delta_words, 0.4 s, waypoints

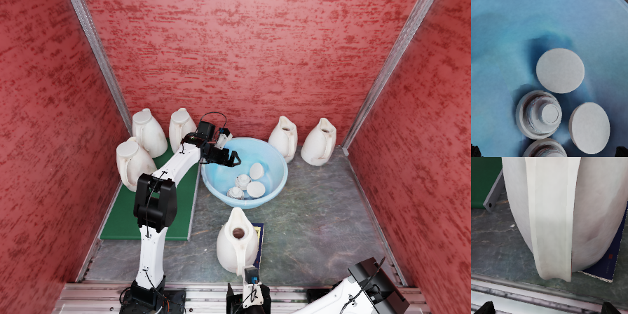R 41 718 147, -22 57 79, 98 11 19, 67. L 1 702 614, 64 70 31, 73 -43 -52, 89. Camera 867, 2 74 67, 100 -3 0

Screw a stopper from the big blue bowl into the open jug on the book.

R left 2 down 35 away 35 tipaway 2 cw 7 tipright 7 open 1 L right 69 down 73 away 27 tipnear 3 cw 7 tipright 6 open 1
